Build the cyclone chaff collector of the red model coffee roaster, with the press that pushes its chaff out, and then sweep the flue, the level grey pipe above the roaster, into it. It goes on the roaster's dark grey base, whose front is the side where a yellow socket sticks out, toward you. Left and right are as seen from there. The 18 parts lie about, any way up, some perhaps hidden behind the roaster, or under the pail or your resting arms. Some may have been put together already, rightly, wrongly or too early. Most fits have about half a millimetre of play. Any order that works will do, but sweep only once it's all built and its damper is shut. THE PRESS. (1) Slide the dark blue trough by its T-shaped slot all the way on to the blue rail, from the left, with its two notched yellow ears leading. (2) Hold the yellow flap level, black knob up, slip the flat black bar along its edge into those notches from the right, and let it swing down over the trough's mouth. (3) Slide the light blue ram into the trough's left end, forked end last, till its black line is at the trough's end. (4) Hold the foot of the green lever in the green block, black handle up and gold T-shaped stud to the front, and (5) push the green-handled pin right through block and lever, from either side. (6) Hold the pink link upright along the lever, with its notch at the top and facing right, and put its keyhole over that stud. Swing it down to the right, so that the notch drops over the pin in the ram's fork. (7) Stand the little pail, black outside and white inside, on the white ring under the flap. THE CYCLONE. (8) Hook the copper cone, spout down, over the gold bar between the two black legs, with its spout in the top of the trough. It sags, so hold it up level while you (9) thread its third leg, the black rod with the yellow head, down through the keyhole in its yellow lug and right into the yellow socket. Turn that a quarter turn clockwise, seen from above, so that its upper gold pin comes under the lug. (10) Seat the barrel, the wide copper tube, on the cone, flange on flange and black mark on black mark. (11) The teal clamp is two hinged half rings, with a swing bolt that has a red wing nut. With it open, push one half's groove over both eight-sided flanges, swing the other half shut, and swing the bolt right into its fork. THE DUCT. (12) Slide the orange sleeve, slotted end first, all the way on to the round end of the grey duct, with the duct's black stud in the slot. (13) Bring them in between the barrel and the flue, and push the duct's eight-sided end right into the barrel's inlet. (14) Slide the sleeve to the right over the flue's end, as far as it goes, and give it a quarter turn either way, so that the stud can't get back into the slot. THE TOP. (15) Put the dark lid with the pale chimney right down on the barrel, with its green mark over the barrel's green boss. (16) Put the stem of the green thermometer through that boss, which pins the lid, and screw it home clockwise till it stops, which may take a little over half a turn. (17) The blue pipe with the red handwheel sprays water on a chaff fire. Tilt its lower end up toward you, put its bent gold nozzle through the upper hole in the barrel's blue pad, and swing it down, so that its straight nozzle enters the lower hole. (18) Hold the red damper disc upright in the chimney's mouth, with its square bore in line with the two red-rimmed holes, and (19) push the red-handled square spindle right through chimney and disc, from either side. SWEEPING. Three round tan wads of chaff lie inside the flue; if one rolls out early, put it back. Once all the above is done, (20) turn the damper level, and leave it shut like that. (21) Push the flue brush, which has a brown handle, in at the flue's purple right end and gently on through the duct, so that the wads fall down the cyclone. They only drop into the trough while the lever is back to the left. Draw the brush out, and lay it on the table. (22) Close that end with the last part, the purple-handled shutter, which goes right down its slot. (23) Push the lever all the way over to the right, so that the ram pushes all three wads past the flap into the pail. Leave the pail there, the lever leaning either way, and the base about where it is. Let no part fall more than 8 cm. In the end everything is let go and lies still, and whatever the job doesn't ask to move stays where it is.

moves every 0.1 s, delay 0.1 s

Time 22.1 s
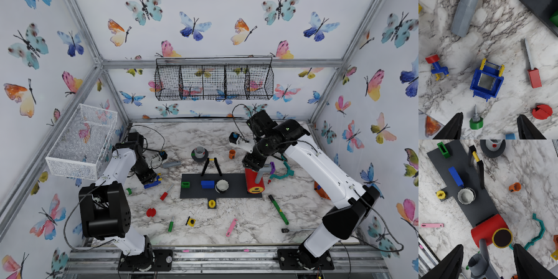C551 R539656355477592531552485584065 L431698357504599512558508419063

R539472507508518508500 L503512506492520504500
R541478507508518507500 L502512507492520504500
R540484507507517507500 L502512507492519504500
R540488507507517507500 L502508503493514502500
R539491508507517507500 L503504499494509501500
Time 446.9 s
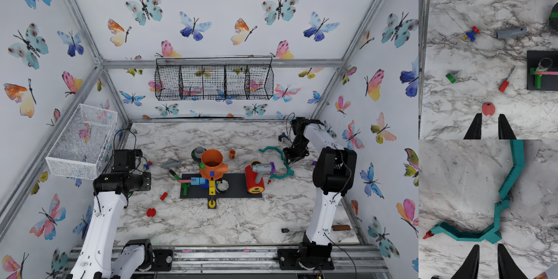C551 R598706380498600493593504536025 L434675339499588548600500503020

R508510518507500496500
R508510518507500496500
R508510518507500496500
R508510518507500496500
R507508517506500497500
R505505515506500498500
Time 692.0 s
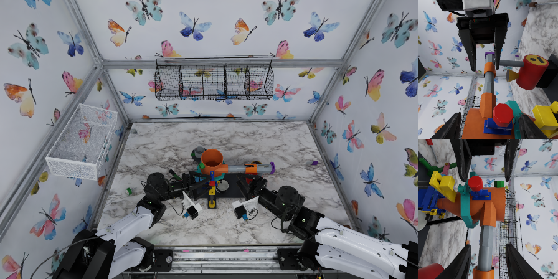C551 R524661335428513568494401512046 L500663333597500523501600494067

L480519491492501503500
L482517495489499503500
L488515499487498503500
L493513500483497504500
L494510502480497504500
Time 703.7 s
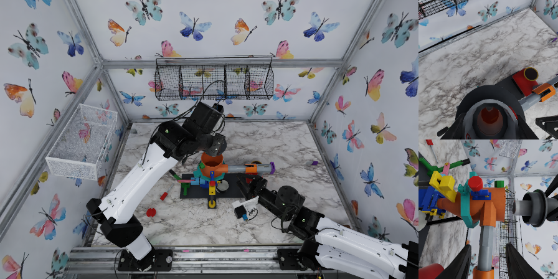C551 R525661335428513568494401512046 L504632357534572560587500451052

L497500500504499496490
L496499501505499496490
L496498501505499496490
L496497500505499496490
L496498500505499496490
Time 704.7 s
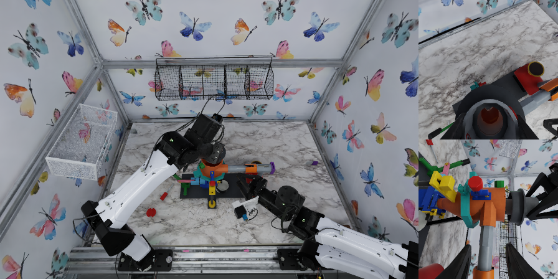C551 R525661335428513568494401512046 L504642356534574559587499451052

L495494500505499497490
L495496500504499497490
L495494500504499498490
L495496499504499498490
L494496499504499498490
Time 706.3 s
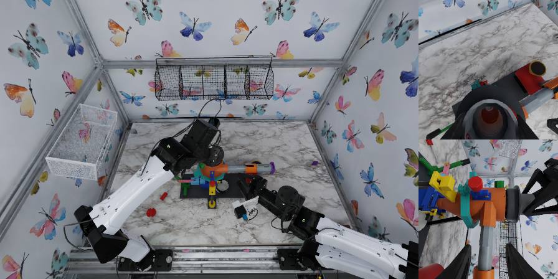C551 R525661335428513568494401512046 L502643355535571561587499451052

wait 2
L500501501
L501502501500499501490
L501503501
L502503500
L502504500
L503505500
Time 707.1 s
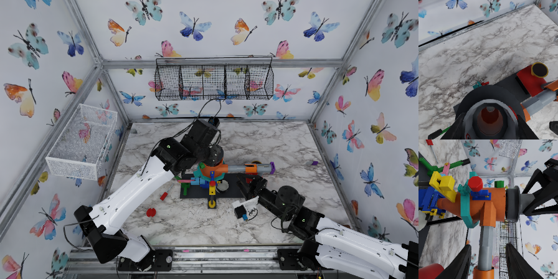C551 R525661335428513568494401512046 L502643356534570563588500452052

L502505500
L502505499
L502504499
L502503499
L502501499
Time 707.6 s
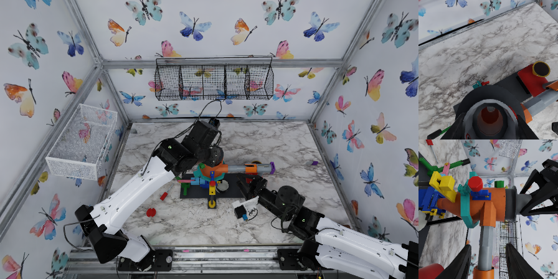C551 R525661335428513568494401512046 L502645356533571562588501453052

L502501499
L502501499
L501501499
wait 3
L500502500
hold
hold
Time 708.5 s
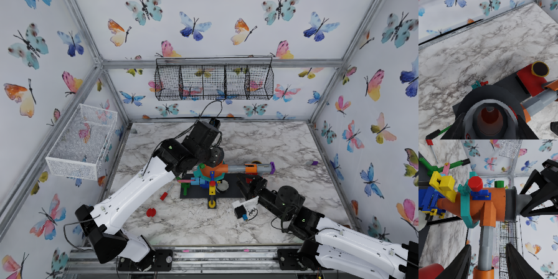C551 R525661335428513568494401512046 L502645356533571562588500452052

L500501500
L500501500
L499502500
L499500501
L500498502
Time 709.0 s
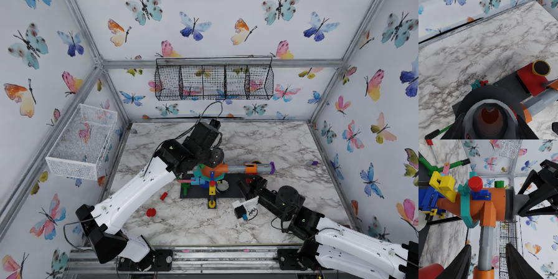C551 R525661335428513568494401512046 L502646356533572561588500452052

L500499502
L500501502501500498490
L500504502
L500505502
L500503501
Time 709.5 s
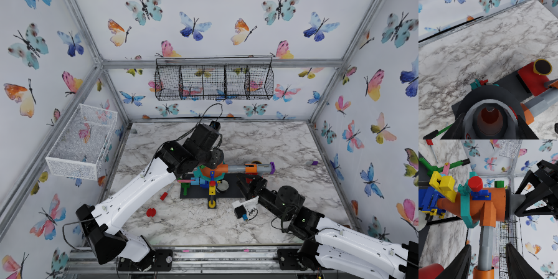C551 R525661335428513568494401512046 L502648356533572561588500452052

L500501501501500499490
L500499501
L500500501
L499502501
L498504501
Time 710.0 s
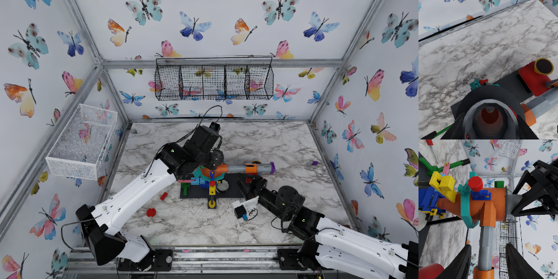C551 R525661335428513568494401512046 L502650356533571562588500452052

L498504501
L499503501
L499504501
L499504501
L499504501
L499504500
L500504500
L500500500500500500490
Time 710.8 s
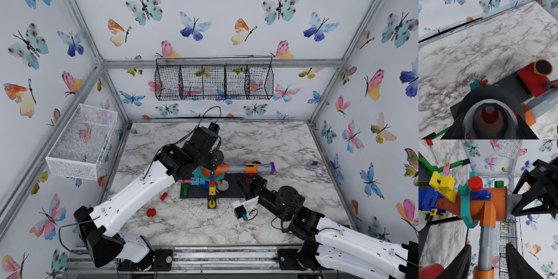C551 R525661335428513568494401512046 L502650356534570563588500452052

hold
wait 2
L500500500500500500514
L500500500500500500514
L500500500500500500511
hold
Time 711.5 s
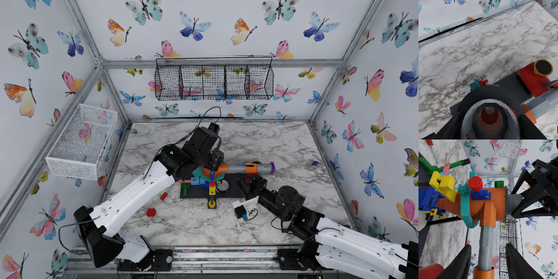C551 R525661335428513568494401512046 L502650356534570563588500452065

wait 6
L493497489498500503500
L485494478496500505500
L483484474497500504500
L484471473499500500500
L488472479
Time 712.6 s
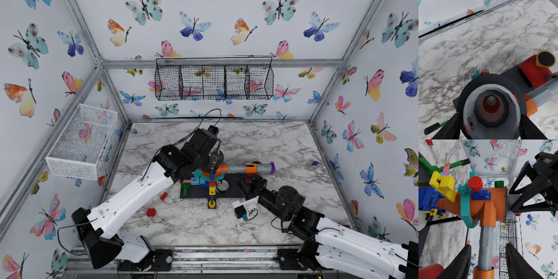C551 R525661335428513568494401512046 L500648351532573560588501452065

L491481483499500499500
L482500481493502504500
L472511478489503508500
L474510479489503507500
L468510477489503508500
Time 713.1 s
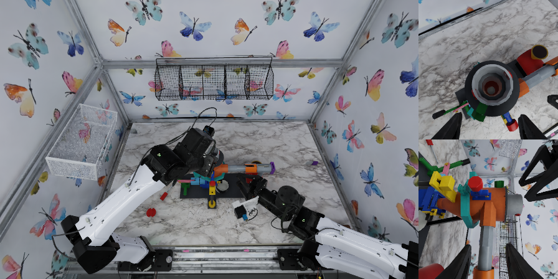C551 R525661335428513568494401512046 L495645346531576557587501451065

L464511475487504509500
L461512474487505509500
L458513474486506510500
L457514473486507510500
L458515474486507511500
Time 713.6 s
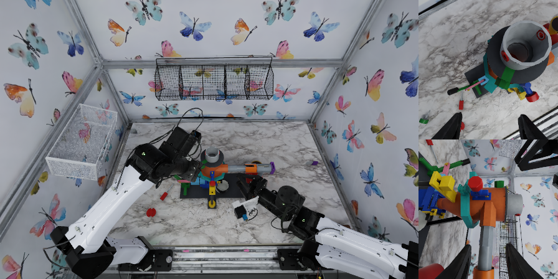C551 R525661335428513568494401512046 L482648341524585547587503451065

L458518477486507511500
L457521479486507512500
L460521482487507511500
L461522485488508511500
L462522489489508511500
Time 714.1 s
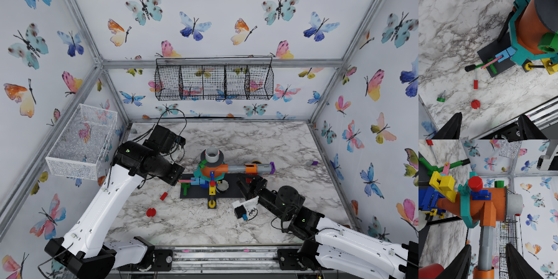C551 R525661335428513568494401512046 L465654338513593536586508449065

L462522491490508511500
L463524494490508511500
L463525497490508512500
L462527499490507512500
L472522500492507510500
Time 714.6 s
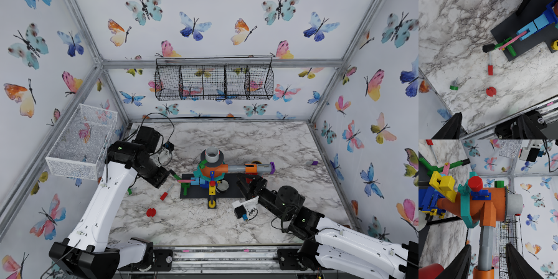C551 R525661335428513568494401512046 L449662338502596526583514445065

L473524503492506510500
L472525506492506510500
L466529508491505511500
L473525506492504509500
L474525506492504509500
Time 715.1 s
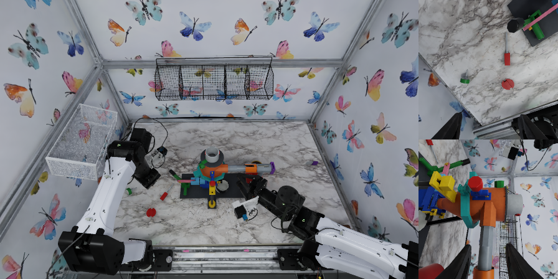C551 R525661335428513568494401512046 L437671340490598518579519441065

L473526507492505509500
L468531508490504510500
L473527505491503508500
L475528505491504508500
L474529504490504508500
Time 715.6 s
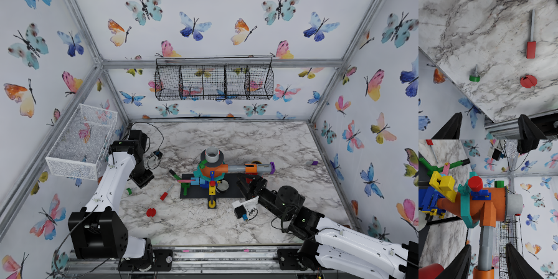C551 R525661335428513568494401512046 L427681344480597511575523438065

L470534505488503509500
L478527502489503507500
L479528500489503506500
L478529499488503505500
L476533497486502505500
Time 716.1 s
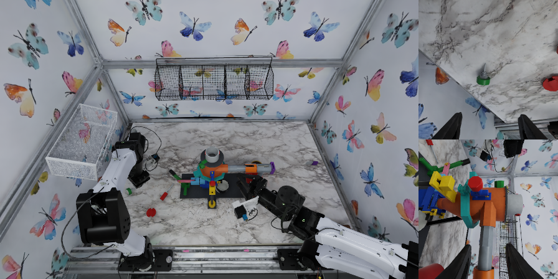C551 R525661335428513568494401512046 L418691348471596503571524434065

L480530495487502504500
L485524495488503504500
L487519494489503503500
L488519494489502502500
L489517493490501501500
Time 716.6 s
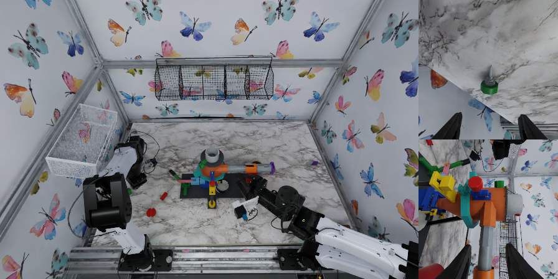C551 R525661335428513568494401512046 L410702350465593493568520430065

L491514493491501501500
L493511493492501501500
L494510492492501501500
L494510492492501500500
L494511492491500500500
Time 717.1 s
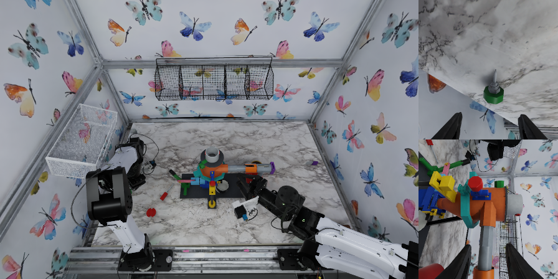C551 R525661335428513568494401512046 L408706351463592490567519429065

L495510491492500500500
L497506492493500500500
L498502493494501500500
L499501492494500499500
L499502492494500499500
